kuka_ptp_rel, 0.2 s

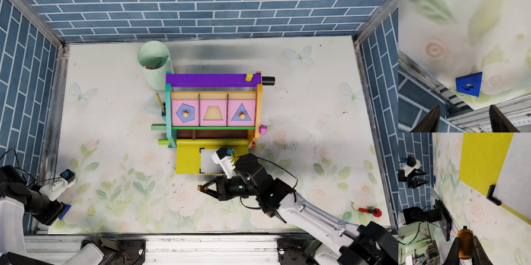R joints 43 91 33 15 -42 51, 188 14 81, -3 86 -51, 15 -50 -85, 13. L joints 47 84 48 -53 -10 81, 136 492 57, -12 13 -98, -58 -82 -4, 60. Camera 154 18 868, 26 2 -97, -1 -100 -2

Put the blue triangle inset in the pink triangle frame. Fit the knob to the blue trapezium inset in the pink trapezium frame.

R: GRIP(0.0)
L: PTP_REL {A1 0.05, A2 0.13, A3 -0.11, A4 0.29, A5 0.00, A6 0.05}
L: GRIP(60.5)
